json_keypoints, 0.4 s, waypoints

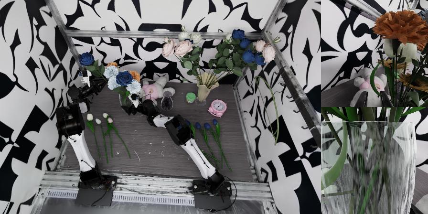R 480 214 95, 43 90 -2, 90 -43 0, 81. L 520 323 252, 59 -80 13, -79 -53 32, 13. Camera -164 -40 997, 56 3 -83, 5 -100 0
{"right": {"points": [428.6, 105.2, 97.6, 434.7, 235.1, 95.3, 525.5, 192.0, 95.7]}, "left": {"points": [449.2, 418.2, 235.7, 506.9, 313.8, 257.0, 533.0, 331.3, 246.3]}}

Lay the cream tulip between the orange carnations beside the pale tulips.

{"right": {"points": [428.7, 105.2, 97.7, 438.3, 233.5, 95.4, 522.1, 193.7, 95.8]}, "left": {"points": [451.2, 416.0, 236.4, 507.3, 311.1, 258.7, 533.5, 328.2, 249.4]}}
